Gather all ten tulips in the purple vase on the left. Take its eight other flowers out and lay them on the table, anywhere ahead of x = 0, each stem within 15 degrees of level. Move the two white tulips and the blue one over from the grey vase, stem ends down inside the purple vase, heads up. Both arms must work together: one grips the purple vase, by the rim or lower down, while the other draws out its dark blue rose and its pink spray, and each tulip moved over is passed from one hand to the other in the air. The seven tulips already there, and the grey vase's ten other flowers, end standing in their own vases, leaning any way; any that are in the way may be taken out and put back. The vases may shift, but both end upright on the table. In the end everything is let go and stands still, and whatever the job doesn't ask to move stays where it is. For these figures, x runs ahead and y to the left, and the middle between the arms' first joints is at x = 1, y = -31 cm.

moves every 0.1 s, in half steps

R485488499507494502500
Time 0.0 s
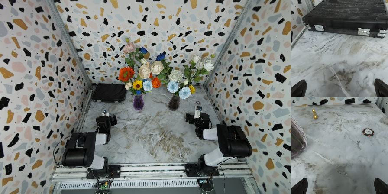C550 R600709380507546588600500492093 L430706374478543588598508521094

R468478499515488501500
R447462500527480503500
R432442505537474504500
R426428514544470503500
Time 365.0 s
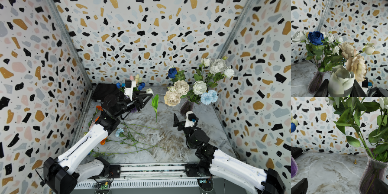C550 R558659351485497599599498515093 L510614348589483543532458415030

R441476453493470492500 L488532436506490511500
R441476455493470492500 L488532436504490511500
R443474454495470491500 L487536441504488511500
R443472454495472493500 L486536443504488511500
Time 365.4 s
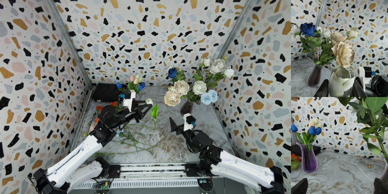C550 R548652343466498594594498534093 L509618336589485543534462414030

R441470453495472493500 L488536453501488510500
R440470451497470492500 L487532464501488510500
R443470454498472494500 L488530472501488510500
R441470455498472494500 L492524488501490508500
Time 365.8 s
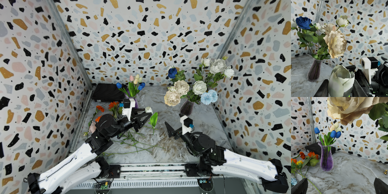C550 R539646334450498587587497550093 L508622327589487544537464414030

R438470452498470494500 L492516501500490506500
R438468452498470494500 L494510508499492504500
R438468452498470494500 L494508506501494504500
R445470458499472496500 L495506504501494504500
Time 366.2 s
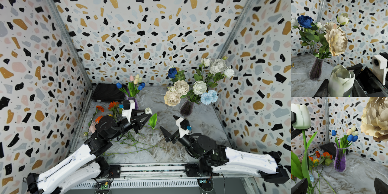C550 R530640326437500578578496563093 L508623327588488545539465415030

R450476463499476496500 L496506501
R459480468499480496500 L499506503
R465484474499482498500 L498504501
R471486479499486498500
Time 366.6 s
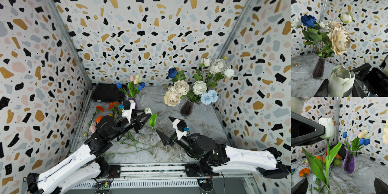C550 R524637322430501571571495570093 L507624328587490548542465416030

R477488483499488498500
R479488482499488498500
R480488486500490500500
R480490486500490500500
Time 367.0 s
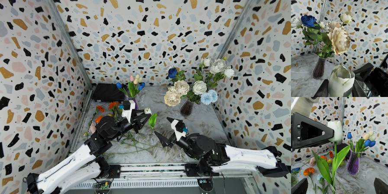C550 R521636319426501568567495574093 L507624328587490548542466416030

R480490486500490500500
R483488487500492500500
R486490490500494500500
R489494493
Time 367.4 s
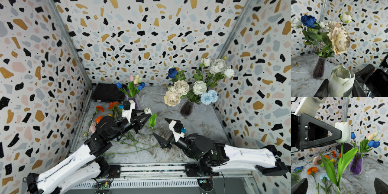C550 R519635318424502565565494576093 L507624328587490548542466416030

R493494498
R495494498
R495494498
R495494498
R496496499
R496500499
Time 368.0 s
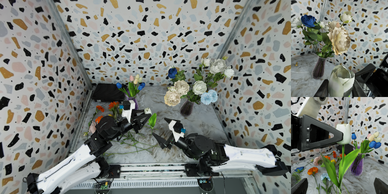C550 R518635318424502565564494576093 L507624328587489548542466416030

hold
hold
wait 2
R499498504500500500495
R496496508498500501495
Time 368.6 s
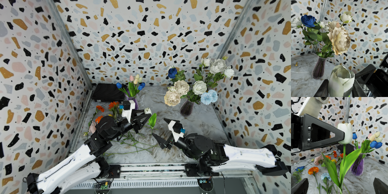C550 R518635317423502564564494577090 L507624328587489548542466416030

R490496514499500503492
R488496519497500503492
R485498524497500503492
R485492522496500506492
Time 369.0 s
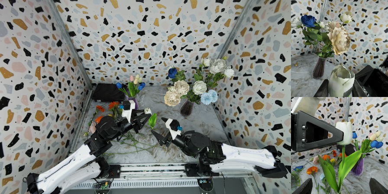C550 R516636320424504564564493577078 L507624328587489548542466416030

R475488526496500508492
R469486526497498510492
R470488528497498510492
R474486522499498509492
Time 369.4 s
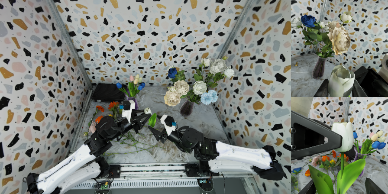C550 R511636325424505564564494576066 L507624328587489548542466416030

R478482516500498511492
R483480512500498511492
R486484514499500509492
R488486515499500509492
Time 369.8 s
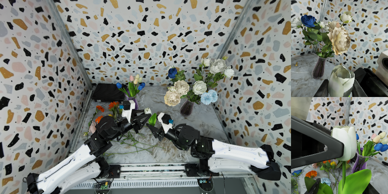C550 R508636327423505564563495577054 L507624328587489548542466416030

R486488515500500506492
R488488515500500506492
R491488512500500506492
R496488508500500506492
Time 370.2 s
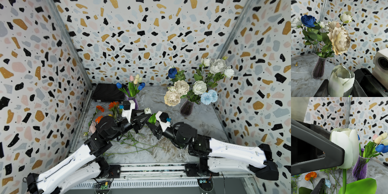C550 R506636328423505563563495577042 L507624328587489548542466416030

R499488504500502506493
R501488504500502506500
R501488504500502506500
R502490506500502506500
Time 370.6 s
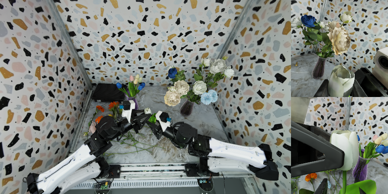C550 R506635328423504563563496578037 L507624328587489548542466416030

R501492504
R501496504
hold
hold
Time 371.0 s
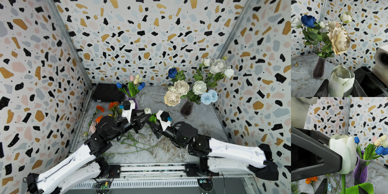C550 R506634329423502563563497577037 L507624328587489548542466416030

hold
R501504502
R500504500
R500504500
R500504500
R500504500
R500504500
hold
R500504500499500498495
R498504501499500498495
R498504501499500498490
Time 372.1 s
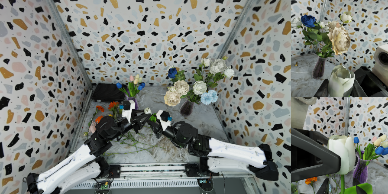C550 R506634329423502564564498577030 L507624328587489548542466416030

R498504501499500498490
R498502501500500500490
R500502500500500500490
R500500500500500500490
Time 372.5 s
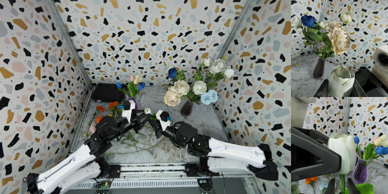C550 R506634329423502564564497577015 L507624328587489548542466416030

R500500500500500500492
R500500500500500500494
R500500500500500500495
R499500498500500500495
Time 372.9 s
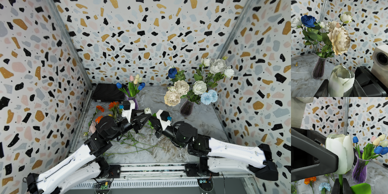C550 R506634330423502564564497577004 L507624328587489548542465416030

hold
hold
hold
L500500500500500500522
R500500500500500500505 L500500500500500500522
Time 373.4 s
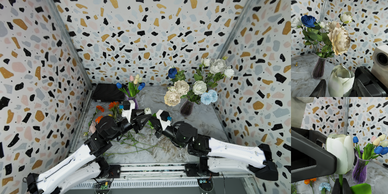C550 R506634330423502564564497577003 L507624328587489548542465416044

L500500500500500500513
hold
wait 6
L476502487
L453502476
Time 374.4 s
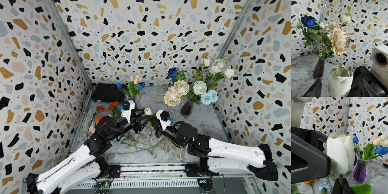C550 R506634330423502564564497577003 L506623327587488548542466416051

L431504463
L423510462
L444524469492504507500
L465532498489506517500
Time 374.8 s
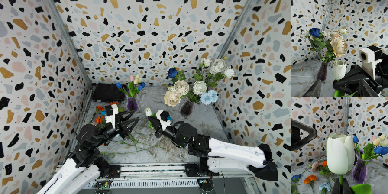C550 R506634330423502564564497577003 L492619321585482550543469415051

L478538523486508526500
L480526550486506533500
L485504559491510533500
L492496556495514534500
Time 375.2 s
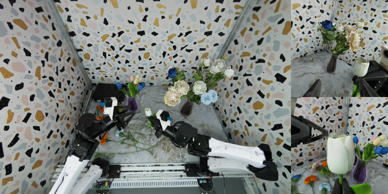C550 R506634330423502564564497577003 L487621333584497554551470419051

R486486509501506502500 L476496547499510532500
R474472518503512501500 L457494535501506532500
R467462520503516503500 L450488520503502526500
R463444526506522506500 L448486504506502523500
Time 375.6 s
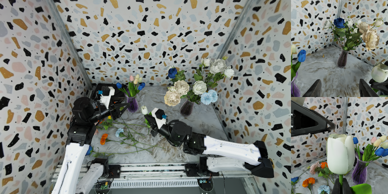C550 R501632332426503567567497574003 L479619342582508557558478421051

R463432532508530510500 L447494494504500522500
R457424541510534509500 L440494492503498520500
R473440531507528508500 L459496487501500515500
R478440533509528507500 L466500470502500512500
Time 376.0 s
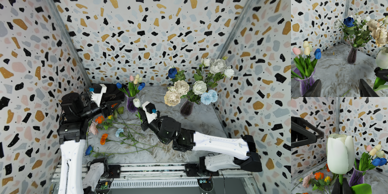C550 R493624337435499576576496565003 L469617343577514563564487424051

R475436537510530509500 L464502453504496511500
R464428541510532509500 L455494446508490512500
R463430545512534509500 L466492442510494509500
R469432549512534509500 L481492441509498507500
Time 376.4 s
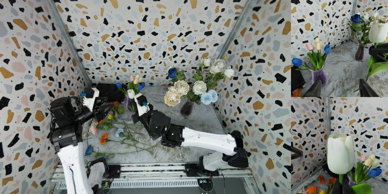C550 R486615343447493584585497553003 L460616338569515571572495431051

R475436549512532509500 L489496446506502504500
R480436556513532508500 L493498458503502501500
R482436562513532508500 L500500464500504500500
R488442562513530508500 L504500469499506498500
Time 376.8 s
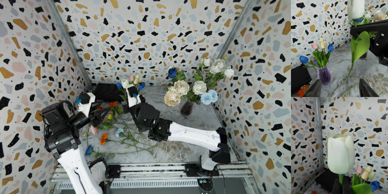C550 R479605351460485590591499541003 L457615333566515574574501433051

R489446565513530508500 L506500476499506496500
R488446566515530505500 L507500485498506494500
R491458552512522504500 L509500488496508495500
R494464555511520502500 L507498491496506495500
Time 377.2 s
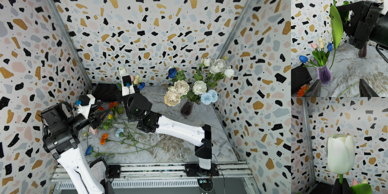C550 R476597361472477593596501529003 L457616332566515573574502433051

R497464563511518500500 L506496492496506495500
R498466554511514500500 L506496492497504492500
R501476563510510499500 L506496494498504494500
R500484570509506495500 L505498496
